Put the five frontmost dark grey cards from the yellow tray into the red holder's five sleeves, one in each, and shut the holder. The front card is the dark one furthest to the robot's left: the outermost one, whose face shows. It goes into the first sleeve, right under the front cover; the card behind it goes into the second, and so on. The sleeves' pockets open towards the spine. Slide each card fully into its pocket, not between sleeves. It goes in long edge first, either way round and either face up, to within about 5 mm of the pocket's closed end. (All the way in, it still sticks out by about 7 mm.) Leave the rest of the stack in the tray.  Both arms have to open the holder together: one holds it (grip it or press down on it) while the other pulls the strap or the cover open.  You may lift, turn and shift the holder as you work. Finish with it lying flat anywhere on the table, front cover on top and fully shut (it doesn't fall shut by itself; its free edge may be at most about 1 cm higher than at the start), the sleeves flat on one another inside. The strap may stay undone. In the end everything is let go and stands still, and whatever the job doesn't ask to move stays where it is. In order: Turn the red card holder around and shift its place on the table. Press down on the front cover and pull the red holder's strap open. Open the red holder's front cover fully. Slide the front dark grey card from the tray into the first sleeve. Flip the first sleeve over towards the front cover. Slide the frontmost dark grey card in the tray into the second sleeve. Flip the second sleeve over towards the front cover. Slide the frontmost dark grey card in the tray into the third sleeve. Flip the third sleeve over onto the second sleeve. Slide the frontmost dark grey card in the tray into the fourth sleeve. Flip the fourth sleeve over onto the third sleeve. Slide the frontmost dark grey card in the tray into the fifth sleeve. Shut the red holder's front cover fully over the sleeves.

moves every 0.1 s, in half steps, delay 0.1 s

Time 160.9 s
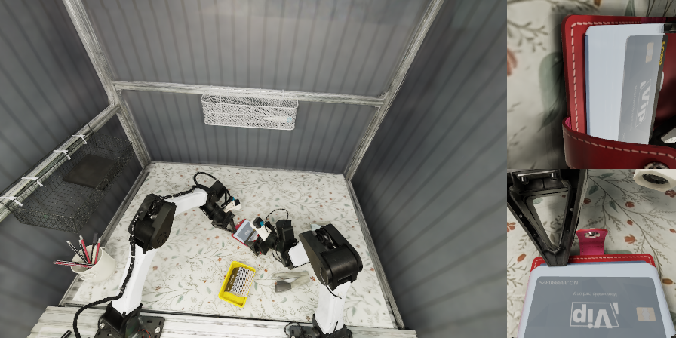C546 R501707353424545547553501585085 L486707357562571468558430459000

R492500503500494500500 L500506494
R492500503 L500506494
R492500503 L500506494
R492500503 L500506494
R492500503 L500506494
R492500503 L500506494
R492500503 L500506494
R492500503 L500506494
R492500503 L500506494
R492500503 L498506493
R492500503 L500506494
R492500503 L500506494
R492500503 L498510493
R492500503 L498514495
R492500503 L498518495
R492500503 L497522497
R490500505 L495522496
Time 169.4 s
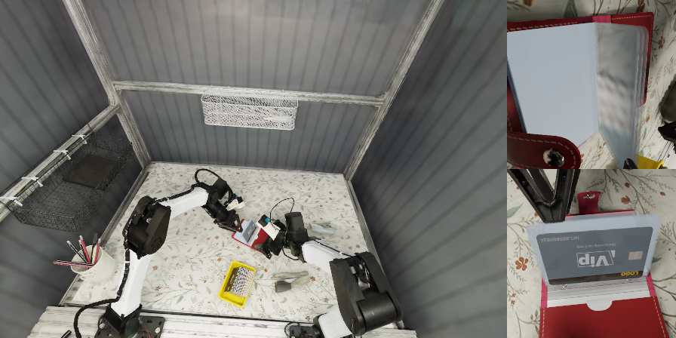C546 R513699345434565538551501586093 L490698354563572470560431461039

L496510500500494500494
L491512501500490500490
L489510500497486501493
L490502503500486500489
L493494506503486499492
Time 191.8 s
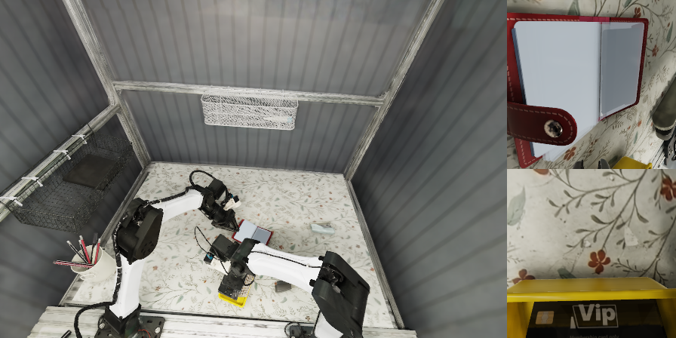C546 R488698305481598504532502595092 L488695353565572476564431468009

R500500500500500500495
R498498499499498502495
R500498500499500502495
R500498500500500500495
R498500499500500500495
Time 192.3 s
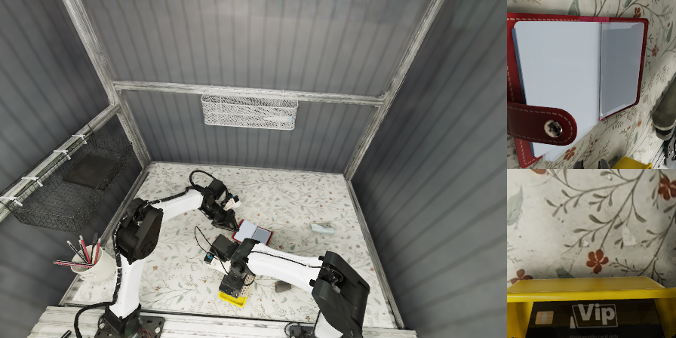C546 R488698306482598504533502595085 L488695353565572476564431468009

R498500499500500500495
R500500500500500500508
hold
hold
hold
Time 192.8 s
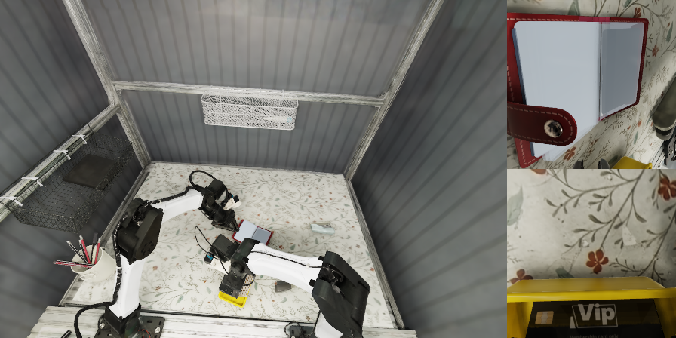C546 R488698306482598504533502595085 L488695353565572476564431468009

R505486498
R510474495
R516462493
R520448493
R517454496
R510466495
R504480500
R502484501
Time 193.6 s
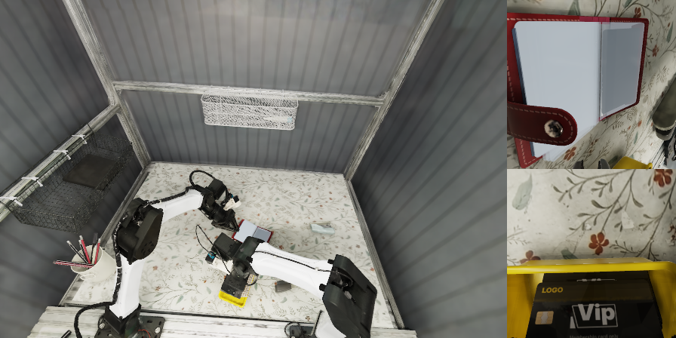C546 R490693304483598504533502595085 L488695353565572476564431468009

R501484503
R500484500
R500484500
R499486502
R497492503
R497496503
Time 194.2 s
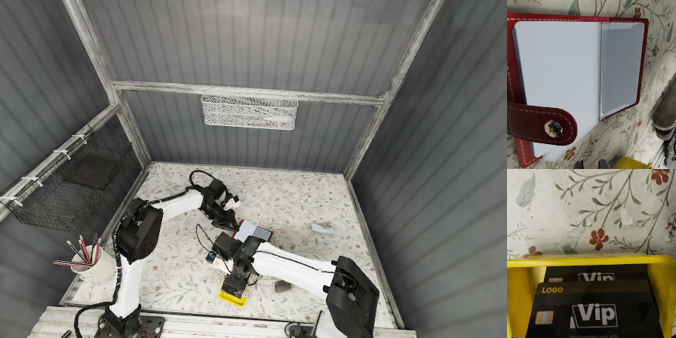C546 R490691304482598504532502595085 L488695353565572476564431468009

hold
hold
R503484499
R507466498
R513454499
R519450501
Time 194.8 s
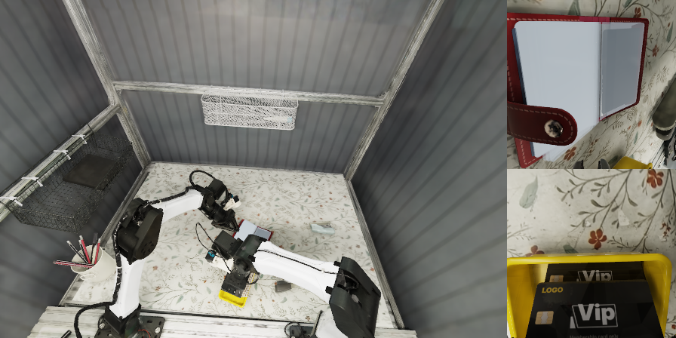C546 R490688304481598505532502595085 L488695353565572476564431468009

R531474525504500512500
R541498548508502523500
R537512549508502524500
R526522555510498530500
R512522563512494535500
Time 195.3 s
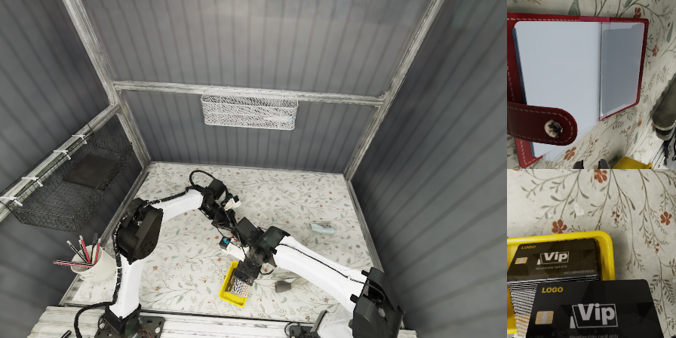C546 R499683312472596510537501593085 L488695353565572476564431468009

R512524563514494536500
R511518571517496539500 L491514507500500500490
R506514573520494542500 L480526512500498500490
R503512568518492541500 L474534516
R506510573520494542500 L477536515
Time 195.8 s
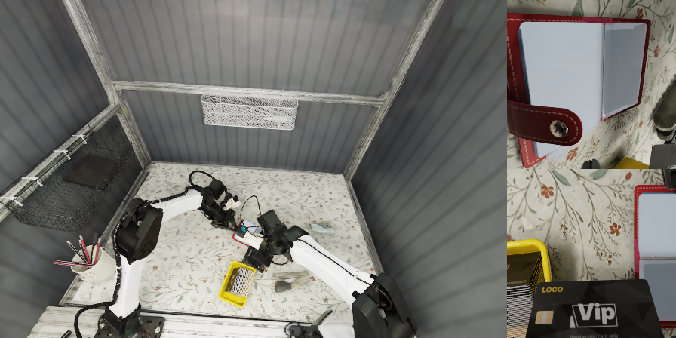C546 R506688326456588518541502591085 L487696354566572477565431468000

R503510574522492543500 L487532510
R503516568518492541500 L496532505
R505524569519492544500 L497534501
R502524565519492544500 L497534501
R500520556519492540500 L496532499
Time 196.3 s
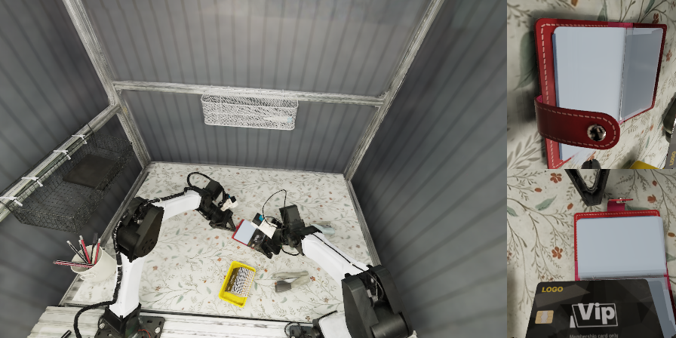C546 R512691341438573529544502590085 L485699356566572478565431469000

R488522541518492535500 L496526499
R482526525516492530500 L497522501
R480532513513492527500 L497518501
R482530508510494523500 L497518501
R484524507507496520500 L497518501
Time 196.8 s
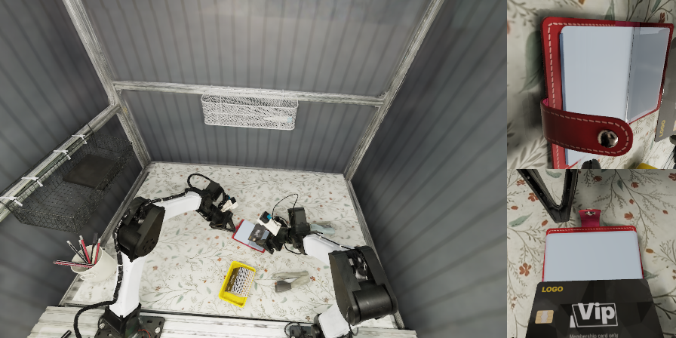C546 R512697348428560533543502590085 L485701356566572478565431468000

R484520502506498517500 L496518500
R486520499505498515500 L497514501
R487524495503498514500 L497506501
R487526495501498513500
R488524493499498513500
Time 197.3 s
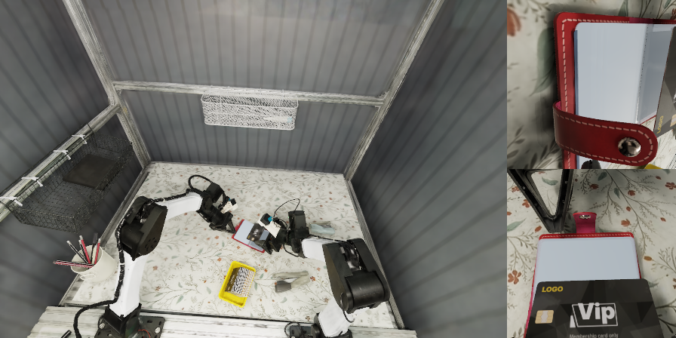C546 R511700350424554536543500590085 L485703355565572477565431468000

R490518492499498513500
R491512490498498510500
R492510488497496507500
R494512487495496507500
R494514487495498507500
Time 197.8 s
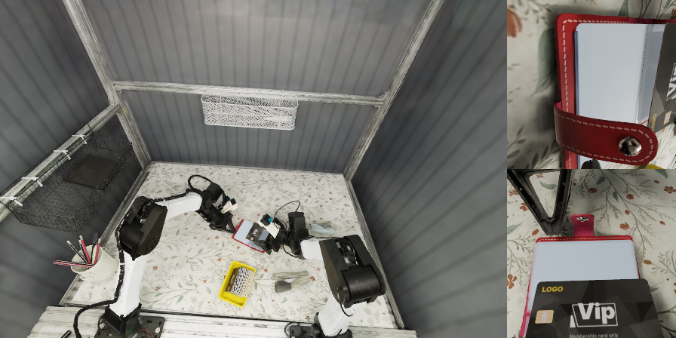C546 R510701351423551537543499590085 L485703356565572477565431468000

R496514488496498505500
R497510490
hold
hold
hold
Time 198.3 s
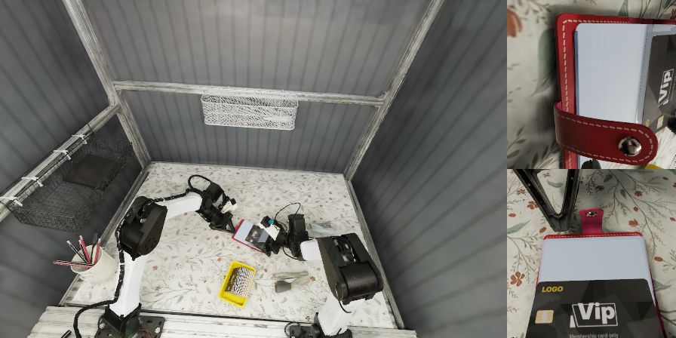C546 R510703349421550536542502591085 L485703355565572477565431468000

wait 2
R501506498 L500508500
R503508499 L500516500
R503510499 L500518500
R504510500499500497500 L499524497
R504510500 L497528497
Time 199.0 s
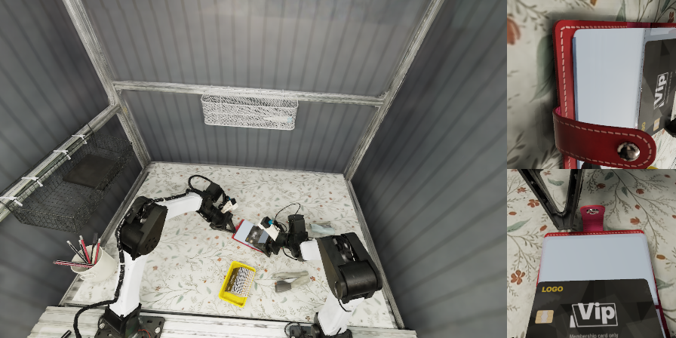C546 R510704349421550535542503591085 L485704356566572478564431467000

R504510501 L498530495
R504510501 L498528495
R504510501 L498522495
R504510500 L499516497
R504510500 L497512497
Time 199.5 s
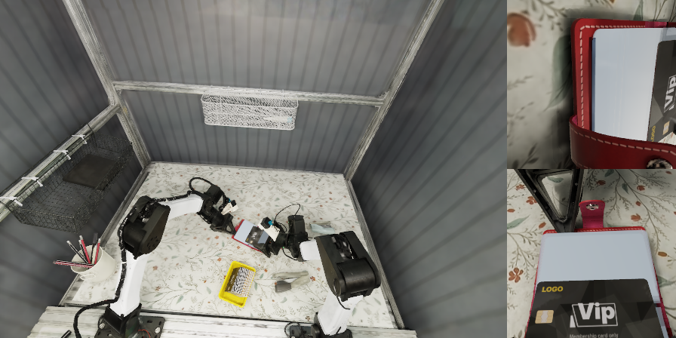C546 R510705349421550535542503591085 L485707356566572477564431467000

R504510500 L498512495
R504508500 L498512495
R505508498 L498512495
R505508498 L498512495
R505508498 L498512495
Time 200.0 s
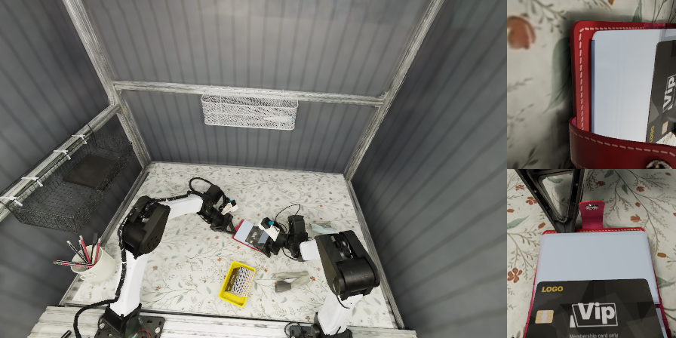C546 R510705349421550535542502591085 L485707356567571478564430467000

R504508500 L498512495
R503508497 L498512495
R503508497 L498512495
R503506497 L497512497
R503506499 L497510497
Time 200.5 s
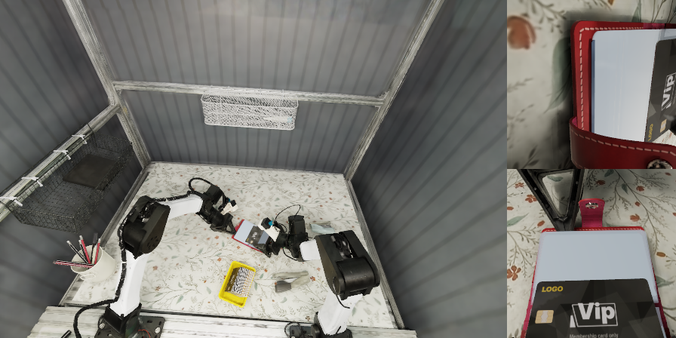C546 R510705349421550536541501591085 L485707356567571477563430468000

R503506499 L495510496
R503506499 L494510498
R503506499 L494510498
R501506498 L494510498
R501504498 L494510498
R501504498 L494510498
R501504498 L494508498
L496508499
L496508499
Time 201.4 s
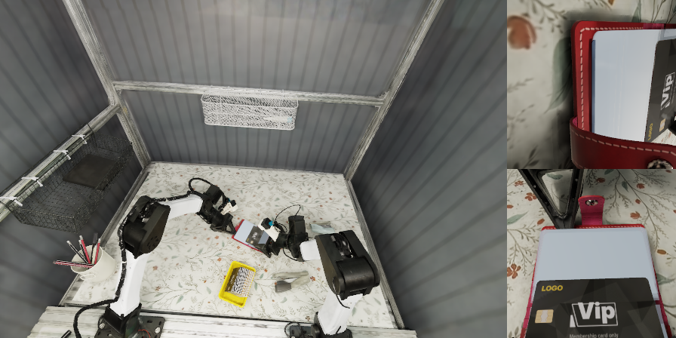C546 R510706349421550535542502591085 L485707356567570477563429468000

L496508499
L496508499
L494508498
L494508498
R497500503 L497508497
R493500506 L496508499
R491498507 L494508498
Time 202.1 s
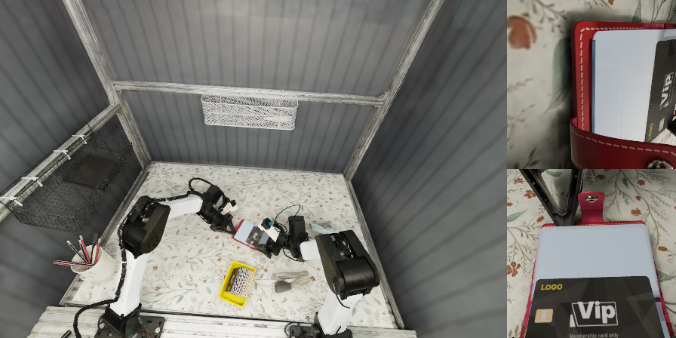C546 R510706349421551535542502591085 L485707356567570477563429468000

R487496510 L496508499
R482490512 L496508499
R480492513 L496508499
R482490512 L496508499
R484490509 L496508499
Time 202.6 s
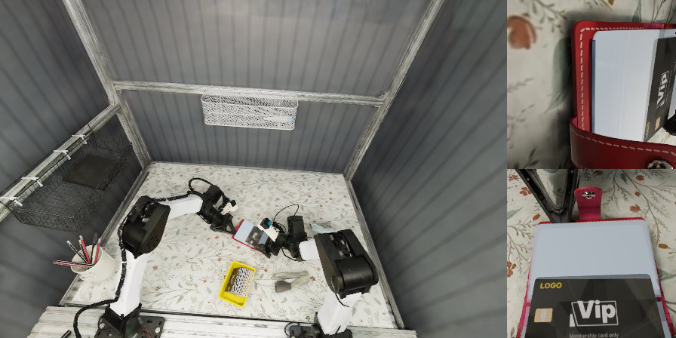C546 R510707349422552535543503590085 L485707356567570477563429468000

R486490508 L496508499
R486490508 L496508499
R486490508 L496508499
R487490506 L496508499
R489490506 L496508499
R491490505 L496508499
R492490503 L496508499
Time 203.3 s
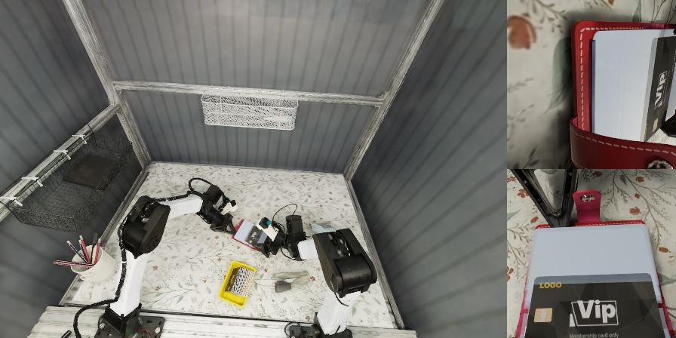C546 R509707350423552536543503590085 L485707356567570477563429468000

R494490504 L496508499
R495490502 L496508499
R495490502 L496508499
R497490503 L496508499
R497490503 L496508499
R497490503 L496508499
R497490503 L496508499
R497490503 L496508499
R497490503 L496508499
R497492501 L494508498
R497492501 L496508499
R497494501 L496508499
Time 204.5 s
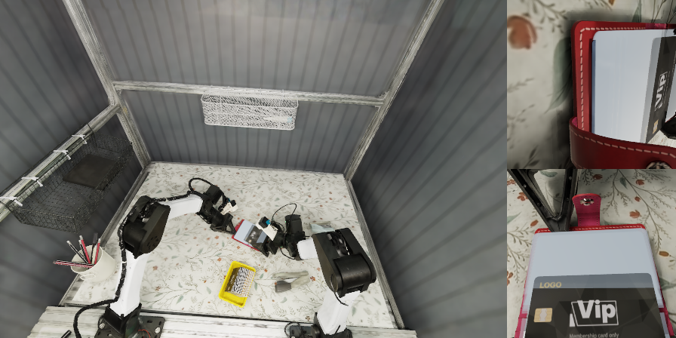C546 R508707350422552536543503590085 L485707356567570477563429468000

R500494500 L496508499
R500496500 L496508499
L497508497
L496508499
R494498504 L496508499
R486498508 L496508499
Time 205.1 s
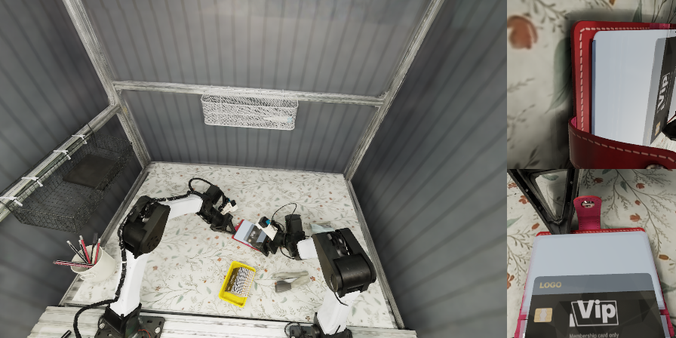C546 R508706350422551535543503590085 L485707356567570477563429468000

R479498509 L496508499
R476500512 L497508497
R478506513 L497508497
R480510513 L497508497
R485512511 L497508497
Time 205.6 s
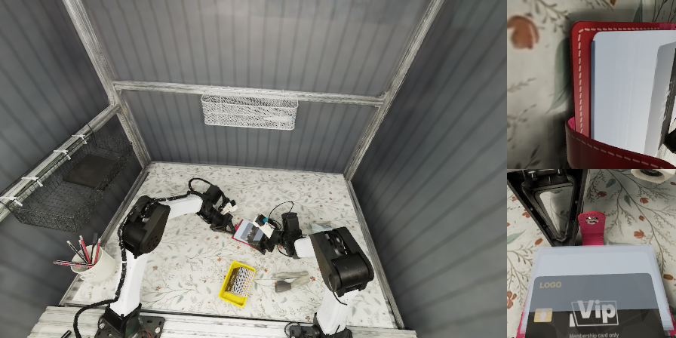C546 R504705352421550535541503591085 L485707356567570477563429468000

R487512512500504496500 L497508497
R485512511500504496500 L497508497
R487514512500504494500 L497508497
R490514509500504494500 L497508497
R493516508500504494500 L497508497
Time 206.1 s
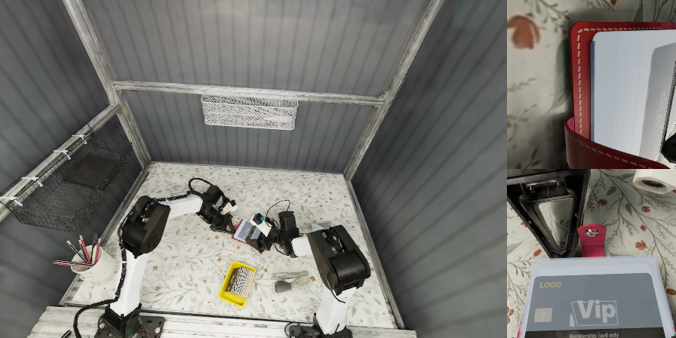C546 R502704353420549535541503591085 L485707356568570477563429468000

R495516507500504494500 L497508497
R495516507500504494500 L497508497
R495516507500504494500 L497506497
R495516507500504494500 L497508497
R498514506500504494500 L497506497
R498514506500502494500 L497506497
R498514506500502494500 L497508497
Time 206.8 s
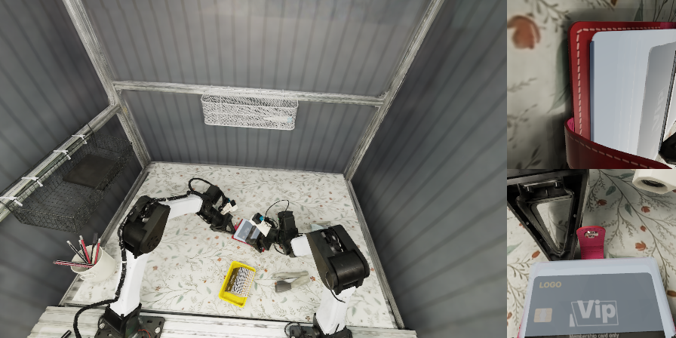C546 R501705353421550535542503591085 L485707356568570477563429469000

R498512506 L497508497
R499512504 L497508497
R499510504 L497508497
R499510504 L497508497
R499510502 L497508497
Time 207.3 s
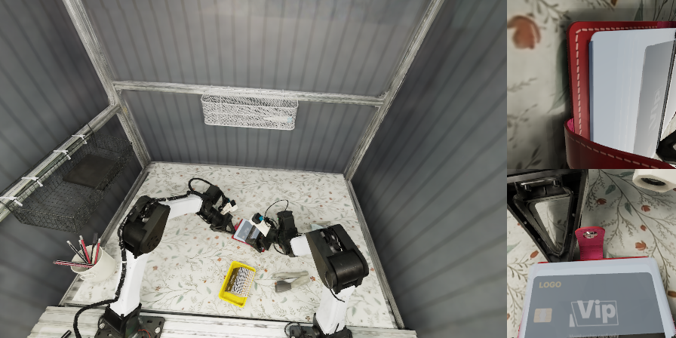C546 R501705353421550535542503591085 L485707356568570477563429469000

R501510503 L497508497
R501508503 L497508497
R501508503 L497508497
R501508503 L497508497
R502508501 L497508497
R502508501 L497508497
R502508501 L497508497
R502508501 L497508497
R502506501 L497508497
R502506501 L497506497
R502508501 L497512497
R502506501 L497516497
R499506504 L497516497
R494506504501498498500 L497514497
R491506507501496498500 L497514497
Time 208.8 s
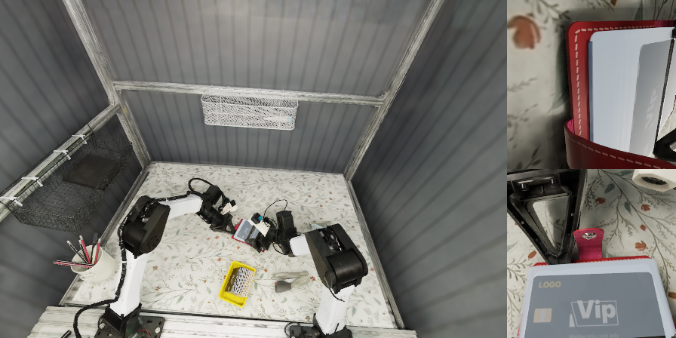C546 R501706354421551535542502591085 L485707356568570477563429469000

R486504508501494498500 L497516497
R487500506503494499500 L497516497
R487494506504494500500 L497516497
R490490505504496501500 L498516495
R488488504506496502500 L498516495
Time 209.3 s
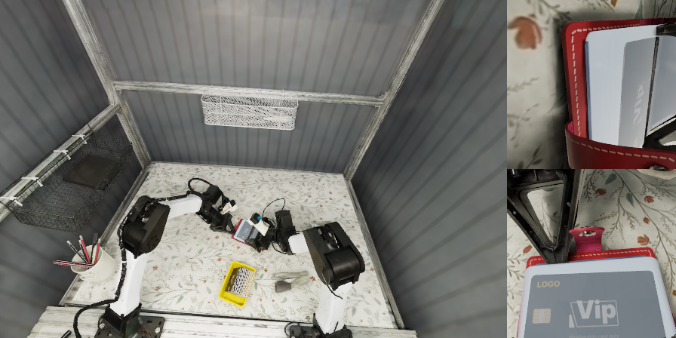C546 R500708354422553533541503591085 L485707356568570477563429469000

R488488504506496502500 L498516495
R488488504506496502500 L498516495
R488488504506496502500 L498516495
R490488505506496502500 L497516497
R488488504506496502500 L497516497
R488488504506496502500 L498516495
R490488505506496502500 L498516495
R490488505506496502500 L497516497
R488488504505496504500 L498516495
R488486504505494504500 L498516495
R487486506506494502500 L498516495
R485484505506492502500 L498516495
R485482505505492504500 L498516495
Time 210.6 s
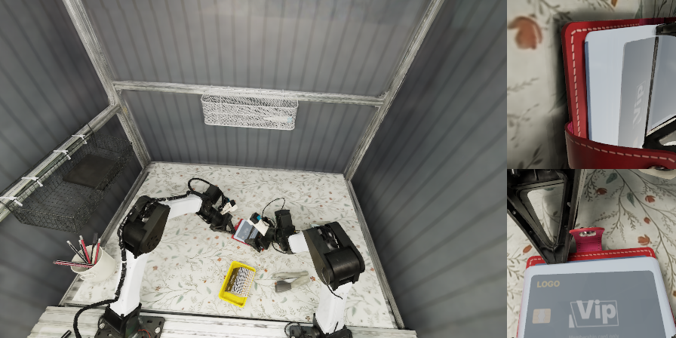C546 R500708354422554533541504591085 L485707356568570477563428469000

R483480504507490505500 L498516495
R483480504507490505500 L498516495
R483480504507490505500 L498516495
R483480504506490507500 L498516495
R483480504508492507500 L498516495
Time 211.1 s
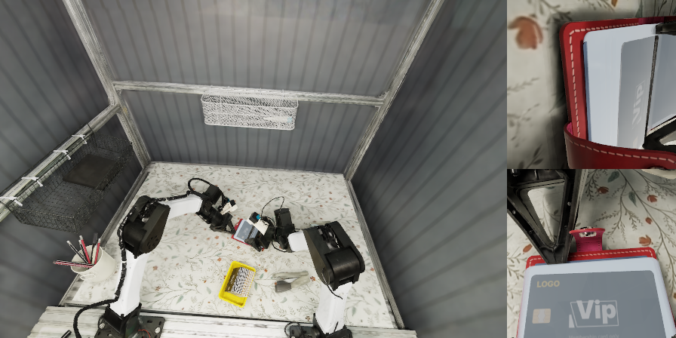C546 R500708355423555531540504592085 L485707356568570477563428469000

R484480502508492507500 L498516495
R484480502508492507500 L498516495
R484480502508492507500 L498516495
R484480502508492507500 L498516495
R484480502508492507500 L498516495
R484480502508492507500 L498516495
R484480502508492507500 L498516495
R484480502508492507500 L498516495
R484480502508492507500 L498516495
R484480502508492507500 L498516495
R493490502503496503514 L498516495
R500500500500500500511 L498516495
R503504497500500500507 L498516495
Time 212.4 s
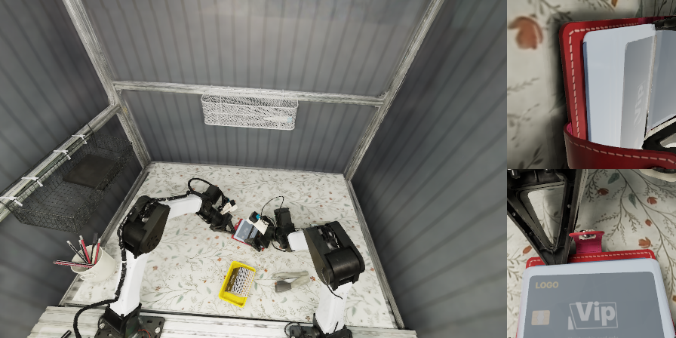C546 R499707355422555531539503592092 L485707356568570477563428469000

R517510496 L498516495
R524508494 L498516495
R532508491 L498516495
R542498486 L497496497
R550488481 L494476498
R564476474494500493500 L495462496
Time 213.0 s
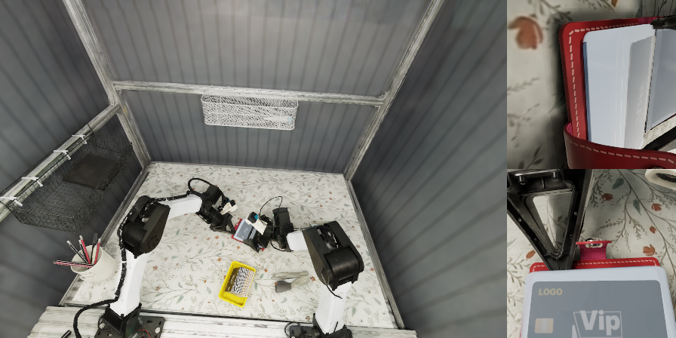C546 R499707355422555531538502593095 L485707356568570477563428469000

R571460468494496487500 L495450496
R567458466495492485500 L500448496501498503517
R558466467492492486500 L502448494502496501517
R549478468492492488500 L506446496503494499513
R543486467490494492500 L503454497504494501500
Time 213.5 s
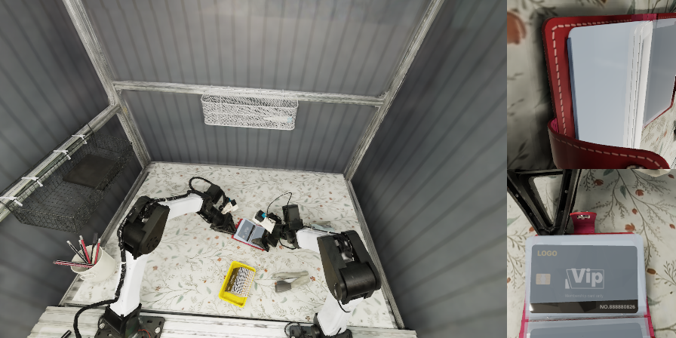C546 R509701353427561530536498593095 L486705356566571477565430469015

R539484472491496494500 L506454496503494499500
R532482478493498495500 L505452498503496497500
R526480484 L509450495503494497518
R522482487 L514446492504494495518
R521486491 L516448493504492495510
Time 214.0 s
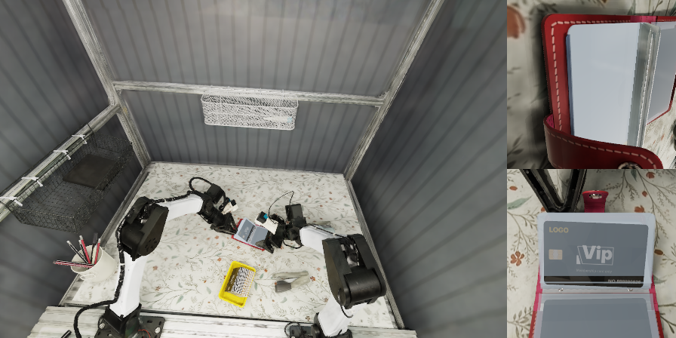C546 R512701350429566525533500594095 L486704355566572479566431472028

R520484493 L510454495503492497500
R519484495 L510454497504494495500
R519484495 L510454497504498495500
R515486495 L510454497502500494500
R507492492 L510454495503500493500
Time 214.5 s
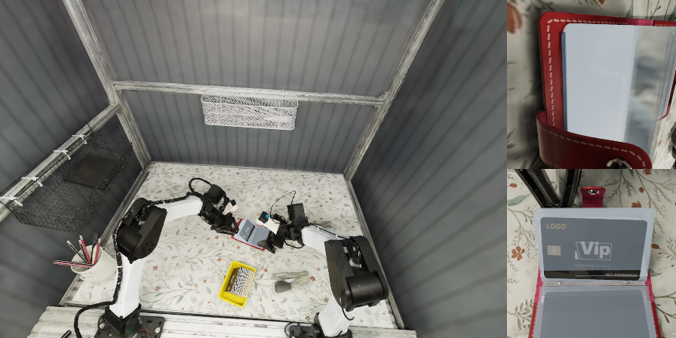C546 R514699350429566526534500594095 L487704355566573482569432475033

R501500492 L510454495503500493500
R499504491 L510454497503502493500
R500504494 L509456504506502491500
R500504496 L509462510508502490500
R501504496 L510470513508500490500
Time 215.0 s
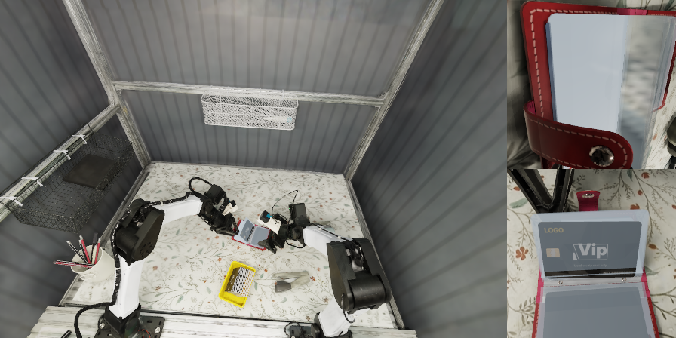C546 R514698349429565526534501594095 L487702353565574481570433476033

R501504496 L510480513506500491500
R501504496 L509488510503500493500
R501504498 L509492510502502494500
L508494507
L504498506
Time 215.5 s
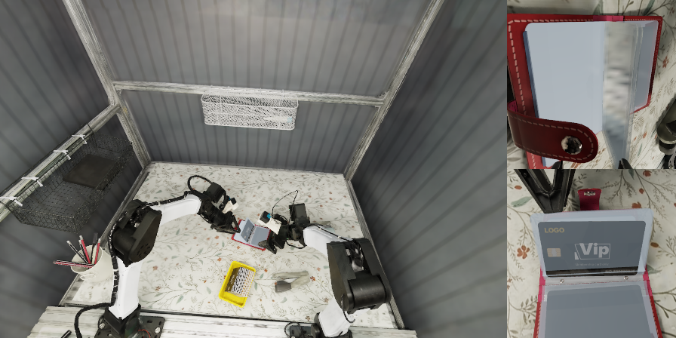C546 R514699349429565525534501594095 L488698354567572482567431474033

L500506500
L499508497
L499510497
L498508499
L498508499
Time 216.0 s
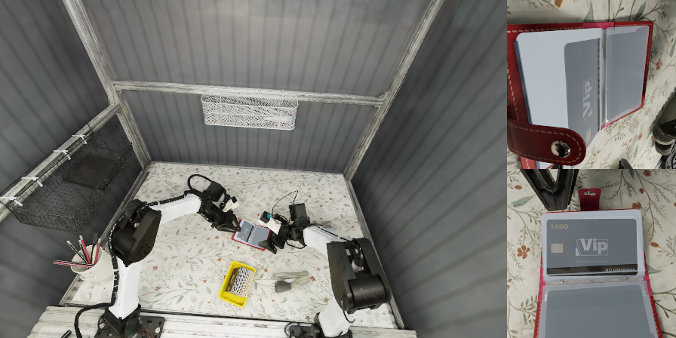C546 R514699349429565525534501594095 L488697354568571482567430473033

L498508499
L499508497
L499508497
L498508499
L500504494499494502500
L503500488499490502500
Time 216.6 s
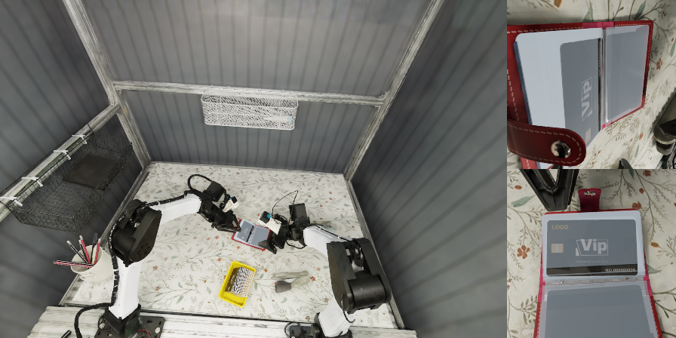C546 R514699349429565525534501594095 L489697354568571482566430473033

L502504490499490502500
L498500493499492502500
L499492502504494500500
L497494503504494500500
L495498502504494501500
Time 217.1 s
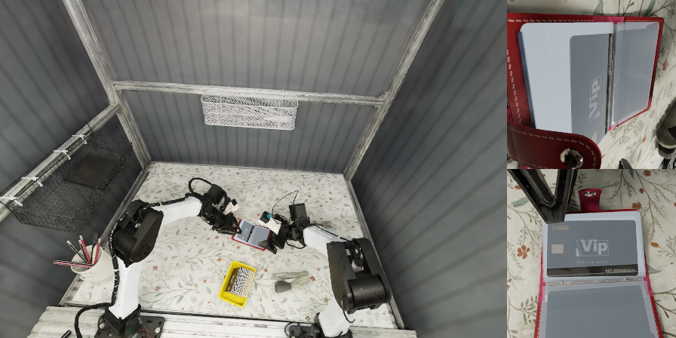C546 R514699349429565525534501594095 L489700353568571482567430475033

L495498502504494501500
L495500502502494501500
L493502502
L494500500
L494500498
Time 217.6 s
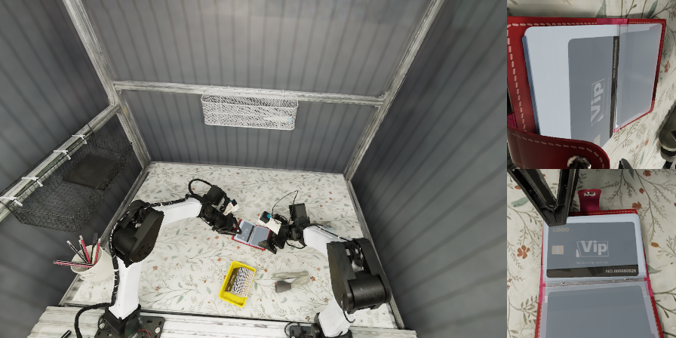C546 R514699349429565525534501594095 L489701353569571483566430475033

L494500498
L494498498
L494498498
L494498498
L494496498
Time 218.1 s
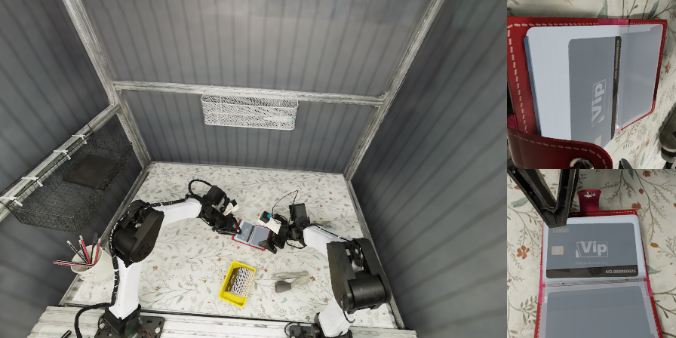C546 R514699349429565525534501594095 L489702353569571484567430475033

L496494500
L499490504
L500488504
L500490504
L501496503
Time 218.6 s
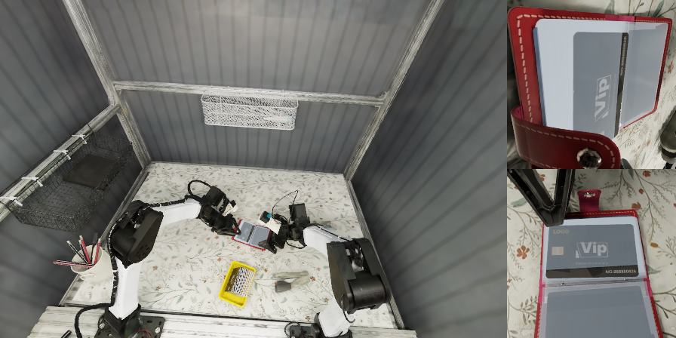C546 R514699349429565525534501594095 L488702353568571484568430477033

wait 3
L503500499
L505502498
L504504500
L503506499
L503510499
L503512497
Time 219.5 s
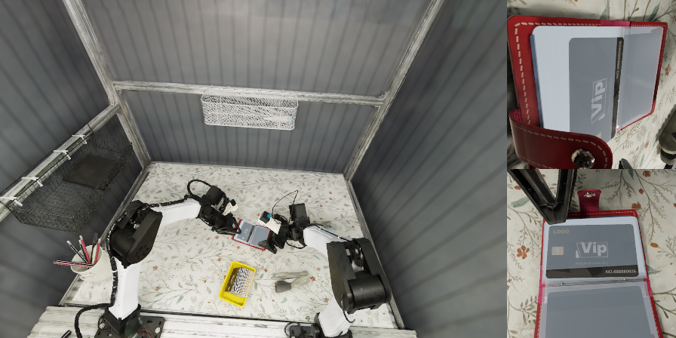C546 R514699349429565525534501594095 L489701353569571486567430476033

L501512496
L502512494
L500514494
L500514494
L498514493
L498514493
